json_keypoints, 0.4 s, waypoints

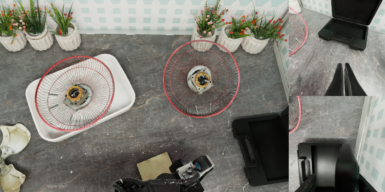R 359 -480 182, 31 6 -95, 13 -99 -2, 65. L 199 -191 133, 41 -88 -25, -90 -43 4, 3. Camera 72 1 867, 43 -3 -90, -2 -100 2
{"right": {"points": [322.4, -487.0, 295.7, 353.6, -437.5, 182.6, 364.7, -521.6, 180.7]}, "left": {"points": [150.5, -85.6, 162.7, 188.8, -196.1, 133.3, 209.5, -186.2, 132.4]}}

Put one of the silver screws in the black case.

{"right": {"points": [321.9, -491.0, 300.0, 355.3, -446.8, 185.4, 365.7, -530.9, 187.3]}, "left": {"points": [151.9, -83.9, 159.0, 191.8, -193.1, 127.3, 211.6, -183.4, 126.3]}}
